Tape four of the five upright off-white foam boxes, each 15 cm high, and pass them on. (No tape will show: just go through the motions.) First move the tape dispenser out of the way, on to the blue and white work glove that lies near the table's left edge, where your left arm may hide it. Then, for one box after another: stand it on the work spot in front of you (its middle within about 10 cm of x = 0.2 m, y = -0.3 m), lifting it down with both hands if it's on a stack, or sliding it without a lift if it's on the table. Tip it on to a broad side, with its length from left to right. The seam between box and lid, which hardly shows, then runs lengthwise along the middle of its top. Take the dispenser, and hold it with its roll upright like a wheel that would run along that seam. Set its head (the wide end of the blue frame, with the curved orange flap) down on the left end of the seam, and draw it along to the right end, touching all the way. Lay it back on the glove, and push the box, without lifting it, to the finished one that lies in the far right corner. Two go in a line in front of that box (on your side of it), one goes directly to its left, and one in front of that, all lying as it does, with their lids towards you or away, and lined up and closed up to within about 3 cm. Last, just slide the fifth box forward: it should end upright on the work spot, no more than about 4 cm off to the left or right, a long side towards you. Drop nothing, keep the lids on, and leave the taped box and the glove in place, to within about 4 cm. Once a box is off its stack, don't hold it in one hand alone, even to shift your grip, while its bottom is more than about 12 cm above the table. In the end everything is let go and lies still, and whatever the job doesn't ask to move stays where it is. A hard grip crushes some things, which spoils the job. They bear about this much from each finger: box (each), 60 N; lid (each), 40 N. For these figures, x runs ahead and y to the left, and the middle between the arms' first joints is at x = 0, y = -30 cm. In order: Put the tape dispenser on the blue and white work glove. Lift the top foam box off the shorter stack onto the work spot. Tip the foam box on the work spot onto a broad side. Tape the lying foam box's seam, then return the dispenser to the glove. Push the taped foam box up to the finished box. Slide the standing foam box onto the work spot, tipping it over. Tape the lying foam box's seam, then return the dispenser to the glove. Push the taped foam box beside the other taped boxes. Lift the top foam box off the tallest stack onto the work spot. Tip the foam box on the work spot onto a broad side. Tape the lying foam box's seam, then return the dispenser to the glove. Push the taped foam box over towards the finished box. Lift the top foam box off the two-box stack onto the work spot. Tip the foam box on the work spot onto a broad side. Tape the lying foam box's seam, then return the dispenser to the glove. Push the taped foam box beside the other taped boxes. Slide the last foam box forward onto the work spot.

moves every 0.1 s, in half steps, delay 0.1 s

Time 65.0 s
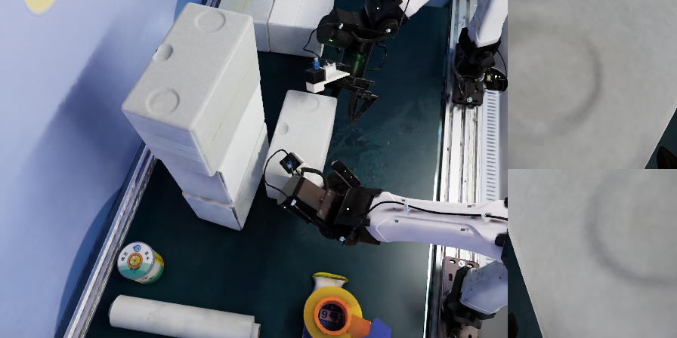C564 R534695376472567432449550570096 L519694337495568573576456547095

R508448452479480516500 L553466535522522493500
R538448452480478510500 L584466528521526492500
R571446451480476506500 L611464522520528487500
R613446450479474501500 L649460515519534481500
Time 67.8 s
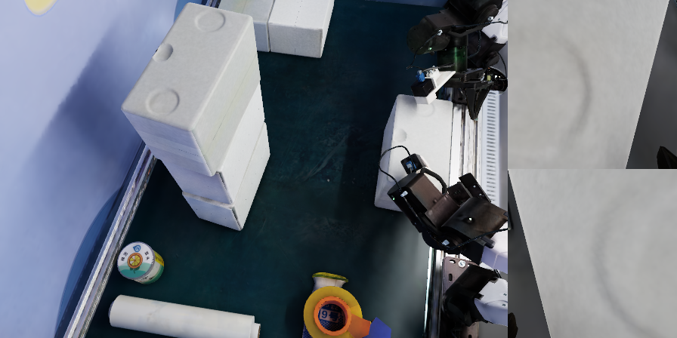C564 R596691371509571430444562555096 L582690326539567564575437521096

R375370475458516527500 L415376572544490498500
R365388477460516527500 L406394576544490498500
R363404478463514528500 L403408578542490499500
R361434479466510529500 L402436576542494502500
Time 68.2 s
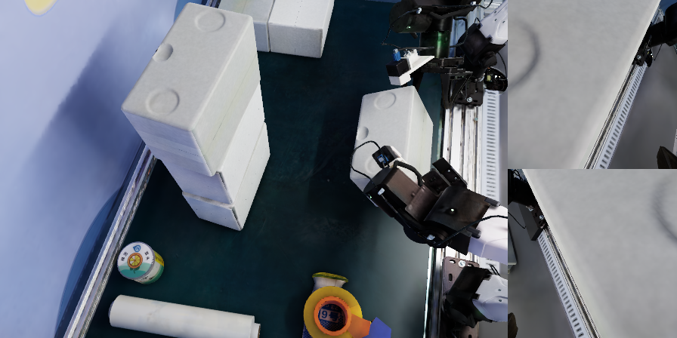C564 R580682374495568427453563562096 L567682331528564571570435531096

R358456481470506531500 L399458576539496506500
R374482480473502529500 L410484571535502506500
R390500479477500527500 L425502564531504504500
R417502474479496523500 L448504556527508502500
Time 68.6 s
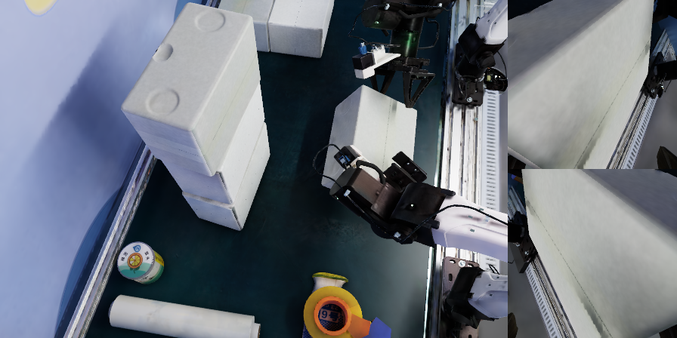C564 R562685377484567428460562567096 L550685336518563576567435538096

R434500473480492520500 L464500551527510502500
R450484470479490523500 L479484546528514503500
R459472469477488524500 L490472544530514507500
R468462468477488524500 L498462542530516507500
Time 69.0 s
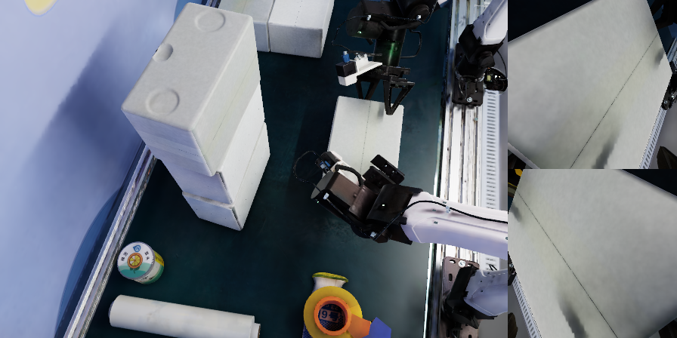C564 R556692378483568429463562569096 L544692338517564575564435541096

R471458466477488524500 L501460539530516507500
R473460465477486524500 L503458538529516505500
R473460465477486524500 L505460537529516505500
R474460467479486523500 L506458539529518505500
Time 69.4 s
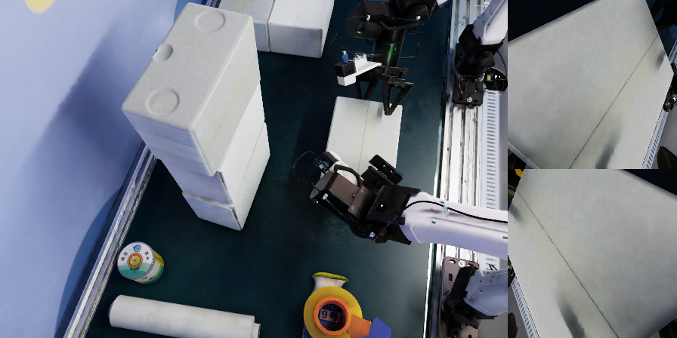C564 R555692379482568429463562569097 L543692338516564575564435541096

R474460467479486523500 L506458539529518505500
R474458467479486523500 L506458539529518505500
R474458467479486523500 L506458539529518505500
R477470482485492510500 L497468525516512495500
R480480498492496495500 L491476513503508486500
R485484526495504492500 L484480489498498482500
R493488552497512488500 L478484464495490482500
R499486558494516494500 L477486448494480483500
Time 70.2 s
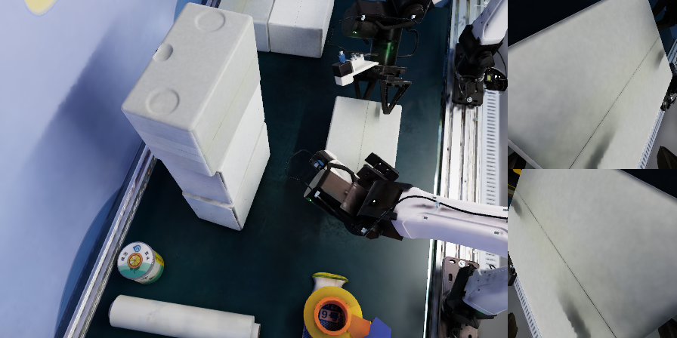C564 R554692380484569429466564569097 L541691337519565574560433543096

R501484551493516500500 L477490441488474481500
R503474546488516510482 L473490432477462479492
R505472549483520518482 L462486420466448476492
R501478547482520521469 L451490403455436474484
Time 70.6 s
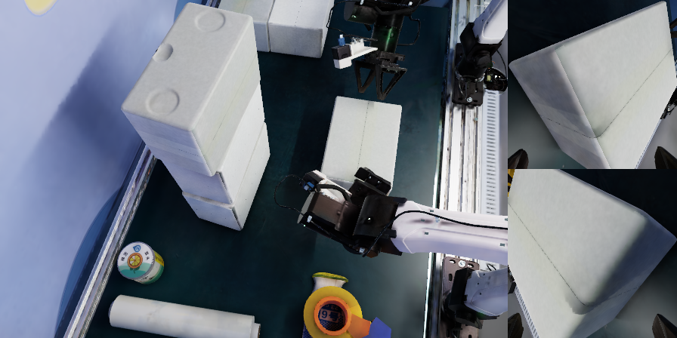C564 R554690389477567430474565571084 L537690328512568572547432556090

R496482538482518523478 L451496392449428471488
R488490526484512524466 L455506384444424467482
R485496521486512523477 L462510380441422466488
R484506515488510522466 L463514377441420466488
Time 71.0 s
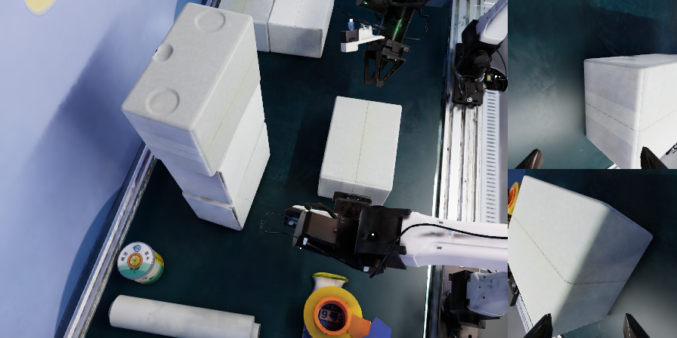C564 R556691396465561429476568570041 L528688313497582557517444581068

R481512512491510523477 L463518374442418464494
R481530500492506521482 L464530371443418462500
R479544492493504523493 L464540371443416462500
R478552481494502525500 L471548379447424465500
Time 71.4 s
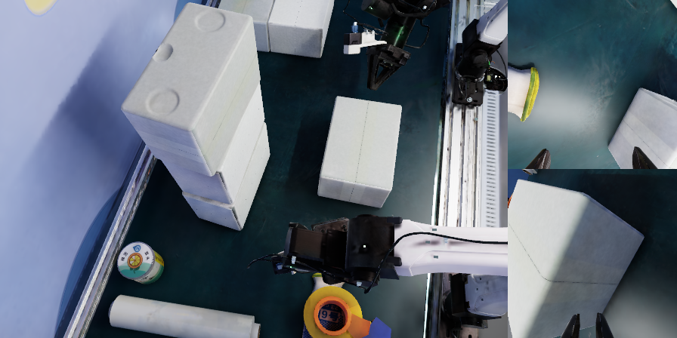C564 R557697397458556429475568569007 L520690296490594532477467592060

R478556473496500524500 L473548387452430469500
R476538473496500524500 L479544402460442473500
R469522481497502525500 L483538416465452477500
R465504494499504524500 L490526440473466484500
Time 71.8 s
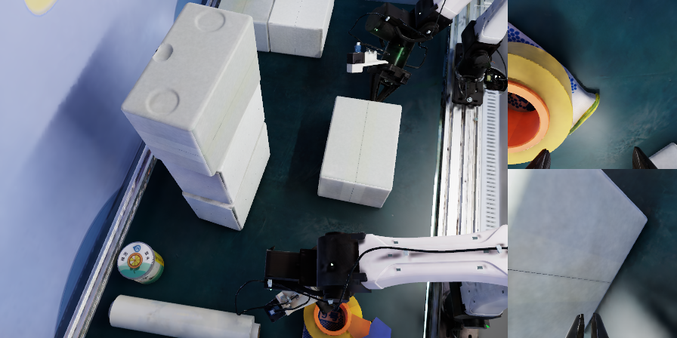C564 R559708392457553427472569566004 L515697282496599510446489583060

R467496500501504521500 L498516456481476488500
R472490504502504515500 L503508472486486490500
R479492504502504511500 L503506479490490492500
R486498504500504504500 L504506483492494491500
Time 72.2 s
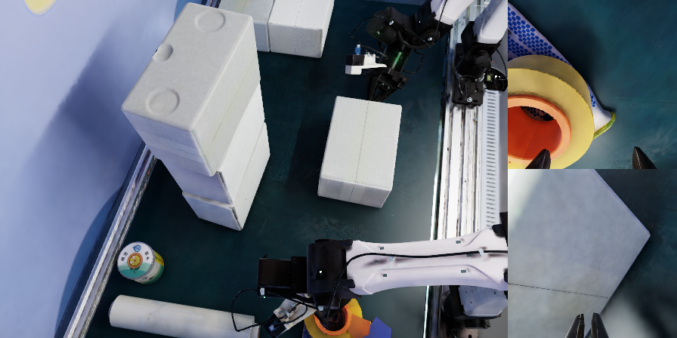C564 R556709391453549427466567566004 L513699277498600503438496578060

R489500505 L505506485492494491500
R490502504 L505506485493494493500
R492502503 L506506487495496492500
R495500503 L506504491496498493500
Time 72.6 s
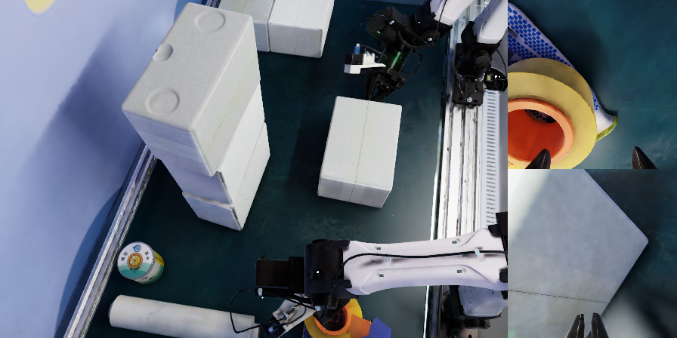C564 R555708391452548427466567567004 L513699276499600501436499577060

R497500502 L506502494
L504500500
hold
hold
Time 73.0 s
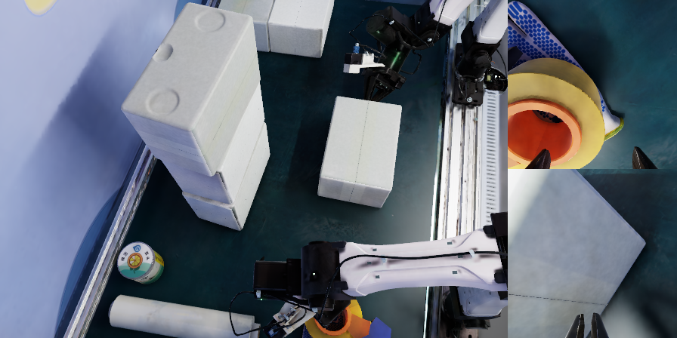C564 R555708391451548428466566567004 L514699275502600499436502576060

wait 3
R498500497 L504516500
R496500490 L510534496
R493500481 L510556496
R491498475 L508570497
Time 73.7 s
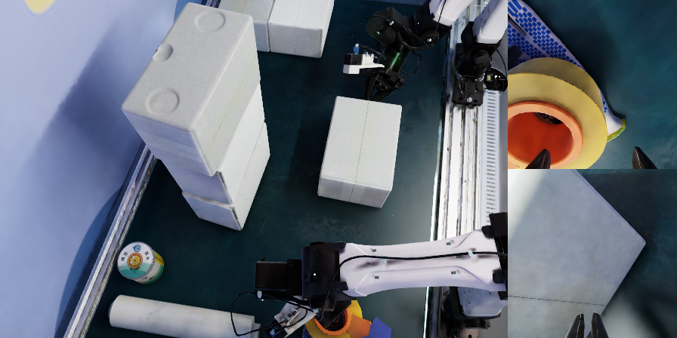C564 R554709391451549427467566567004 L515702275502600499435502576060

R489498479 L499562498
R489496486 L492554498
R491496494 L490534499
R493496497 L493522500
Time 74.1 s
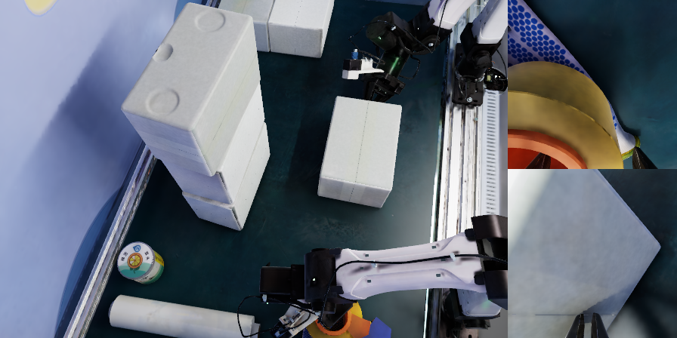C564 R554709387452549427467567567004 L516710275503600499436503576060

R494496499 L497514499
R496498498 L502512499
R498498497 L506512498
L506512498
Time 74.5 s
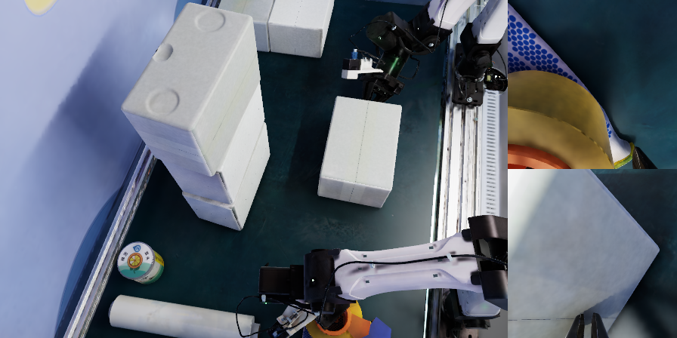C564 R553709387451549428467567567004 L515710275501600499435501576060

L506510498
L502506499
hold
hold
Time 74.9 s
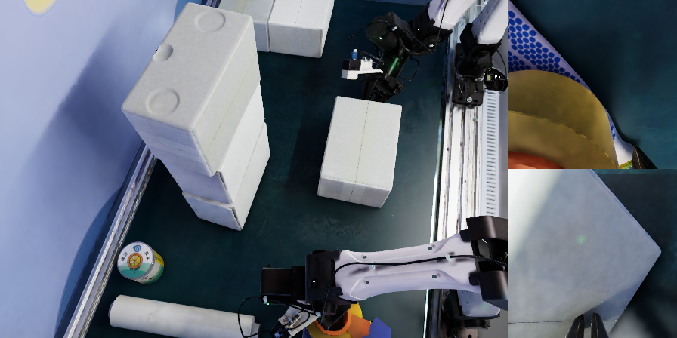C564 R553709387451548428467566567004 L515712275501600499435502576060

hold
hold
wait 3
L500500500502500499460
L500500500502500499460
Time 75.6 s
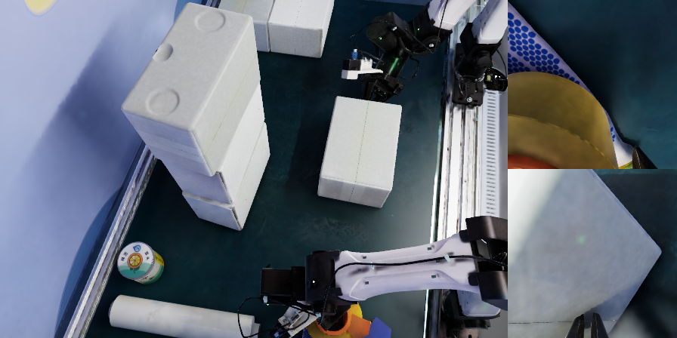C564 R553709387451548428467566567004 L515712275501600499436502576050

L501500502502500499479
L501498502500500500487
L501500502500500500487
L501500502500500500487
L498464501501500502490
L496430500500500504490
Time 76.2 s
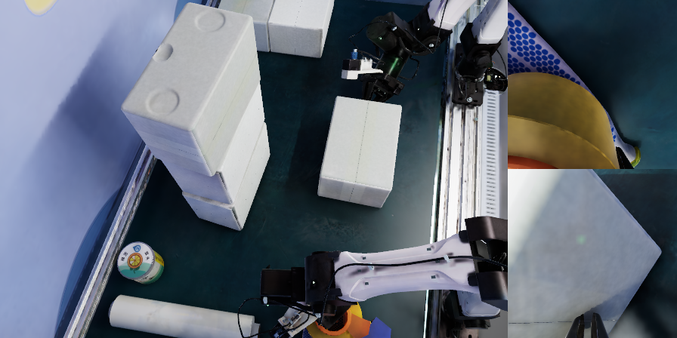C564 R553709387451548428467566567004 L515712275501600499436502576034

L494418506499502506490
L494414509495504510490
L498402530489510521490
L503390546483516530490
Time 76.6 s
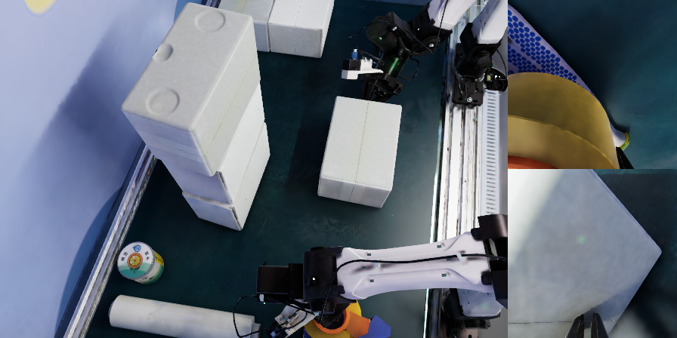C564 R553709387451548428467566567004 L514705276500600499436501577034

L502364574486520553490
L497346589492520574490
L498350598505516587490
L500370597515512592490
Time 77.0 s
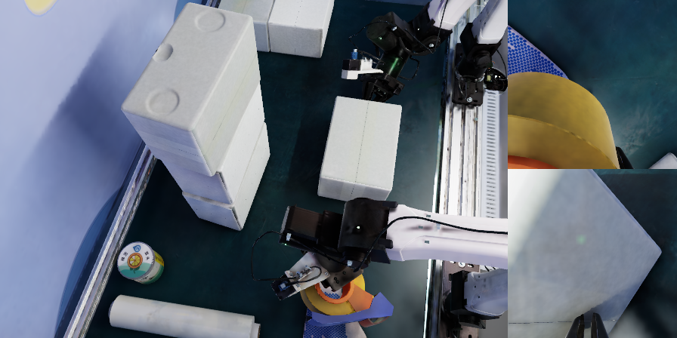C564 R553709387451548428467566567004 L516687290476597499451489587034

L501390596524508591490
L495390600532506596490
L495374605542502601490
L497354608550498606490
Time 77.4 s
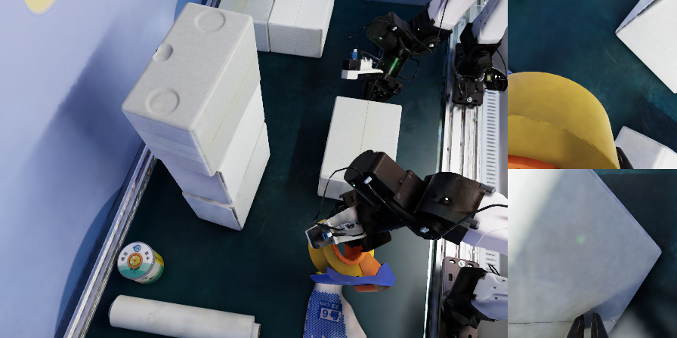C564 R553709387451548428467566567004 L524677307444582513472467590034

L510334605562490605490
L522316602572484603490
L535310589580478594490
L544308574587472582490
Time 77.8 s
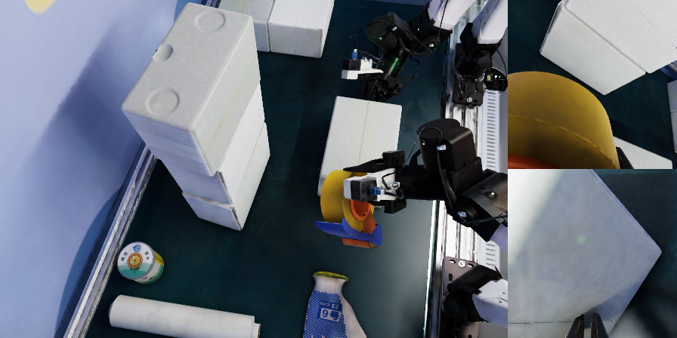C564 R553709387451548428467566567004 L532666327419549534502445584034

L536328546582468562490
L529356527573466544490
L514402508559470529490
L508438497546474521490
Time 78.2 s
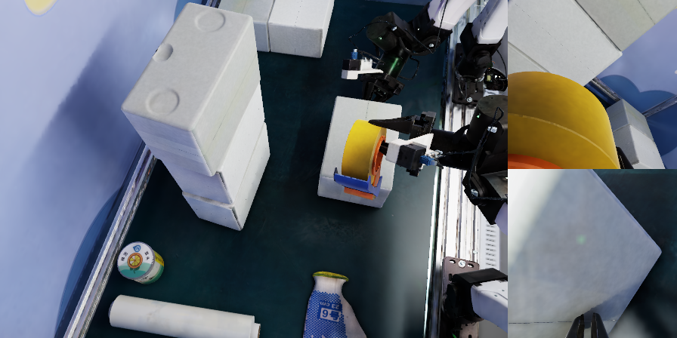C564 R553709387451548428467566567004 L540650340409514540518428567034

L505474497536482513490
L504490500530488507490
L503488501528492506490
L504484500527494505490
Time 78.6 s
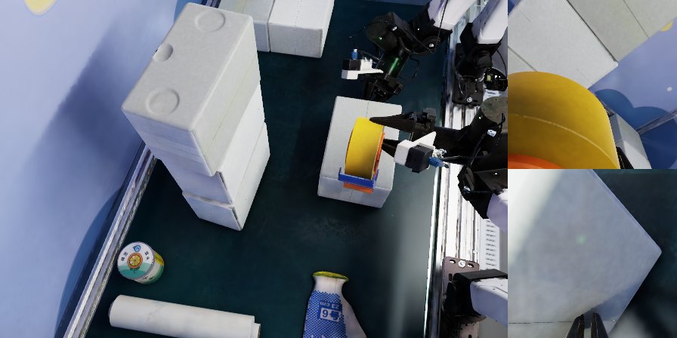C564 R553709387451548428467566567004 L541653342406507534517425563034

L503472498525496506490
L505464497524496504490
L504460495521498503490
L504460495521498503490
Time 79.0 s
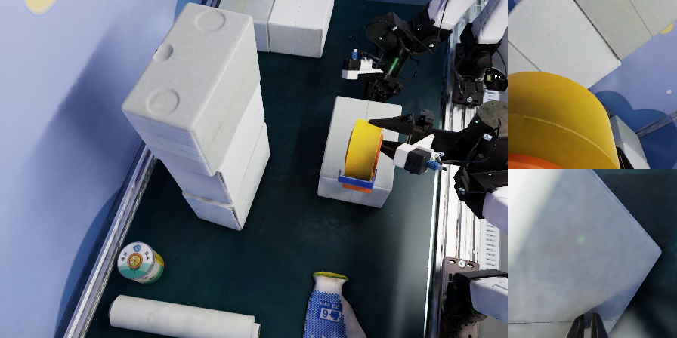C564 R553709387451548428467566567004 L541655342406505533517423562034

L504462495518498503490
L504462495518498503490
L502466496515498502490
L501470497515500502490
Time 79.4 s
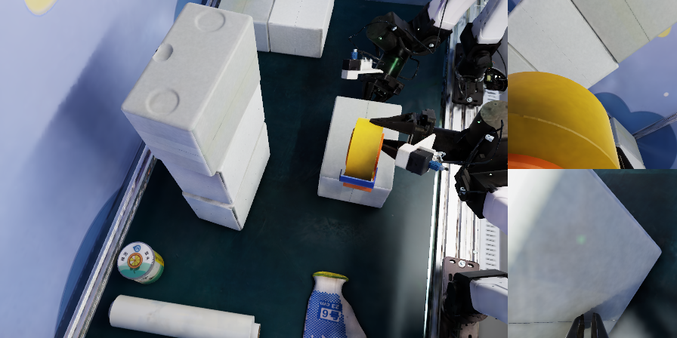C564 R553709387451548428467566567004 L541654342405504532517422560034

L501474497513500501490
L501480497508500502490
L500488500
L499494503
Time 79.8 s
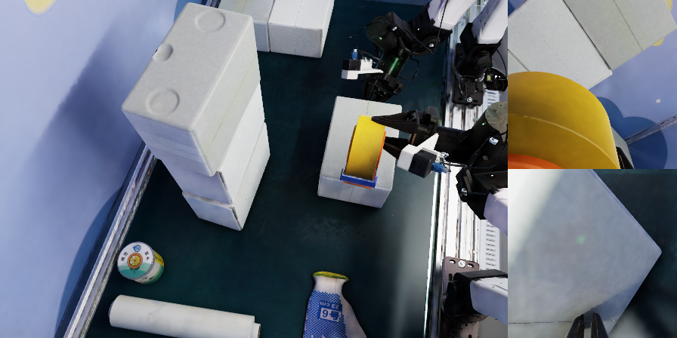C564 R553709387451548428467566567004 L541651341405501531517419555034

L500498504
L500498504
hold
hold
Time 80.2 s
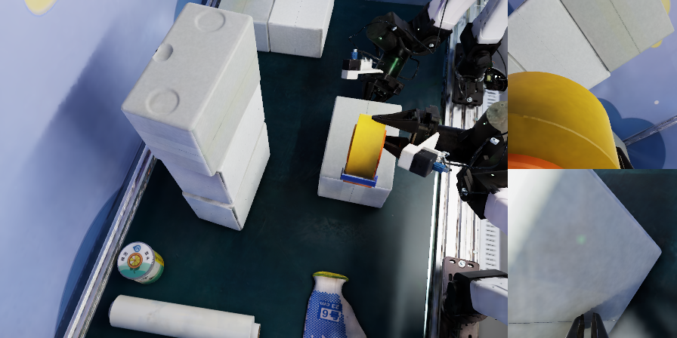C564 R553709387451548428467566567004 L541650342405501531518418555034

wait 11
L501512502
L501520502
L502530499
L501540497
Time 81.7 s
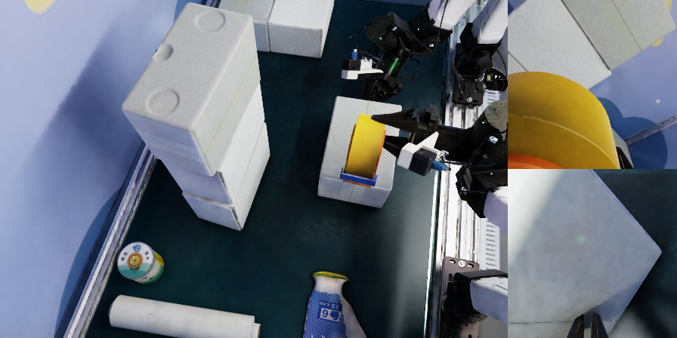C564 R553709387451548428467566567004 L541651342405501531517419556034

L500556493492500498490
L502564492483500496490
L504546500492504495490
L509530506501508494490
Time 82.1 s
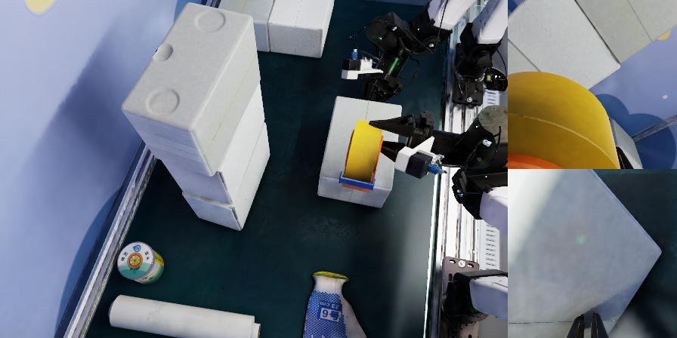C564 R553709387451548428467566567004 L541656342405502531517421558034

L517526534504510495490
L524522561508512495490
L534520595508514495490
L542522615511518495490
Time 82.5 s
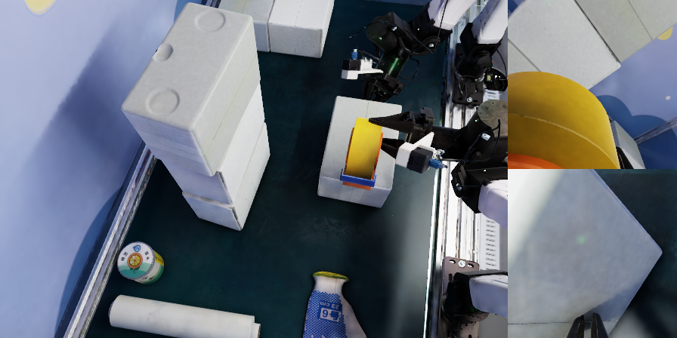C564 R553709387451548428467566567004 L541656346404502529516422560034

L545522620513516494490
L545522620513514494490
L545524620515514493490
L544526619513514494490
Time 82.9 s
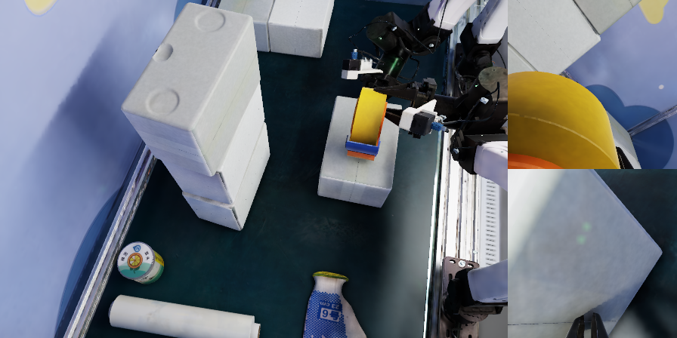C564 R553709387451549428467566567004 L546656363405502531518422560034

L542528615511512495490
L543530617508512495490
L542532611508512495490
L542534604507512496490
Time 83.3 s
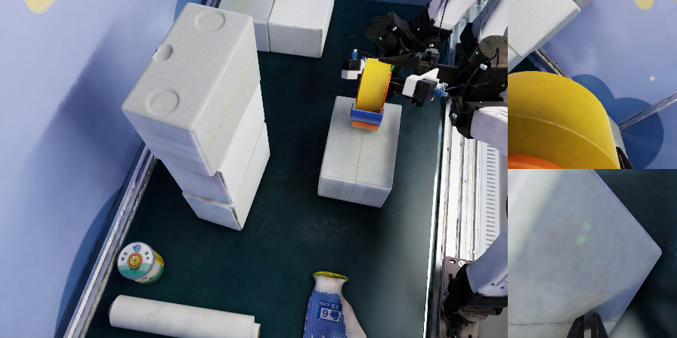C564 R553709387451549428467566567004 L551656381405501532518420557034

L531536568502512496490
L523536540501510497490
L516538518500510496490
L515536516500510496490
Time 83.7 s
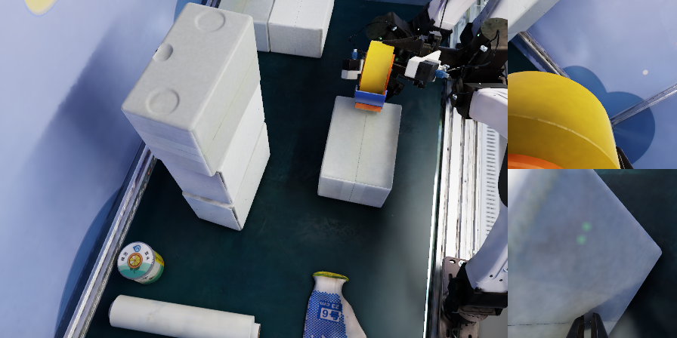C564 R553709387451549428467566567004 L554656390405501533518419555034

L515536516500510496490
L515536516500510496490
L514534515501510497490
L514534515501510497490
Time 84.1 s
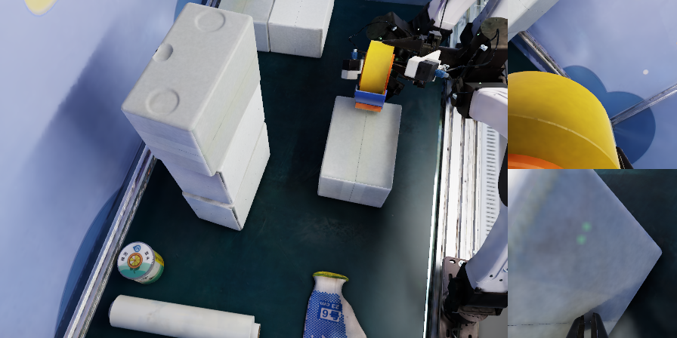C564 R553709387451549428467566567004 L554656390405501533518419555034

L514534515501510497490
L514534515501510497490
L509510506499506498490
L505486497499504498490
L482456483492504503490
L460424466486504509490
R503498512 L418414441476508518490
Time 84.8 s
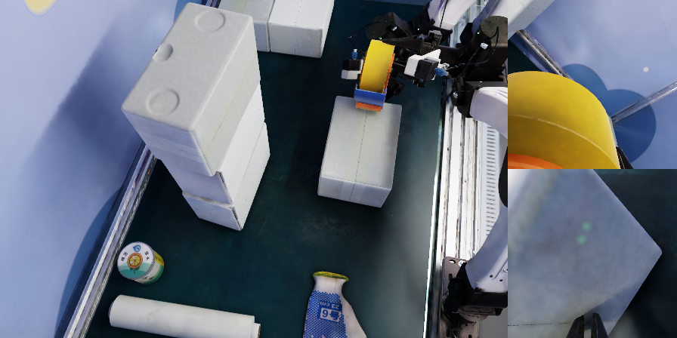C564 R553709387451549428467566567004 L554656391406502535520420557034

R506500525 L383410415465510527490
R515496538503504501500 L359422381455508533490
R521492548507508500500 L362434367451508535490
R538492571517514497500 L384462361451508524490
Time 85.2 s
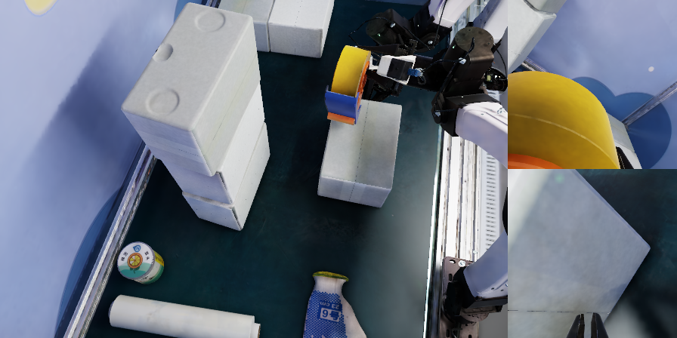C564 R553708391449549429468566568004 L536649379408501539529434569034

R553500592524520490500 L399482358454504513490
R571512613531526478507 L410518358457494492490
R588524622536528468507 L418550358458486475490
R595526617537526460526 L429576361459476457490
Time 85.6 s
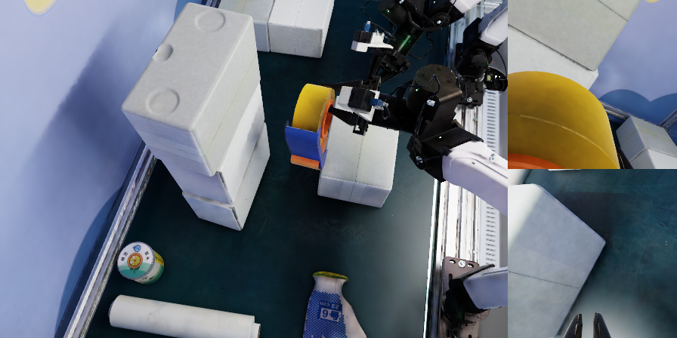C564 R558704406440555442477557579008 L517649357407508537528450582033

R596518612537522460522 L436594358460470445490
R596512596535516461534 L448594353462464436490
R596510584533514463523 L454578349463462434490
R596504574531512464534 L468566348465462430490
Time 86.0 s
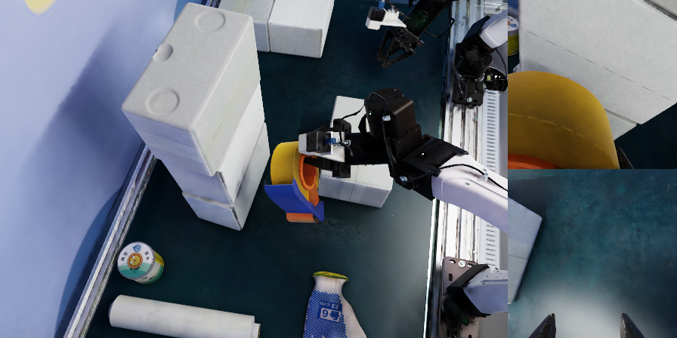C564 R569705425440572464498544590048 L506665336411542519503465593033

R596500577533512465523 L479576347464466424490
R608494588539516464530 L499586345467470417490
R620492597544518461519 L515586344471474412490
R623492586542516462511 L532580348484476411490
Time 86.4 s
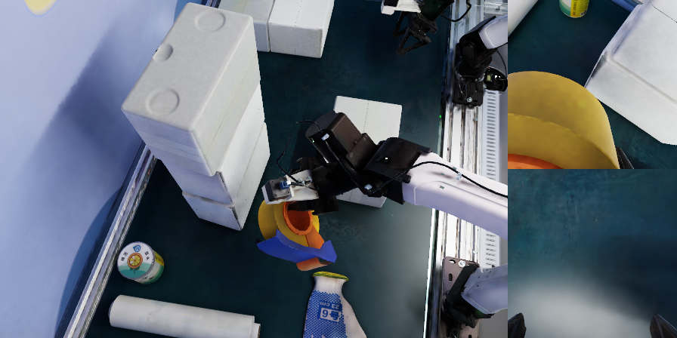C564 R582704440447583486514526596089 L500677315434575496474482595033

R618492570538512462500 L543572350496478411490
R592498541525506468500 L557568355509476416490
R570498525516502473500 L569568362517472423490
R544498510507498481500 L574562385521470439490
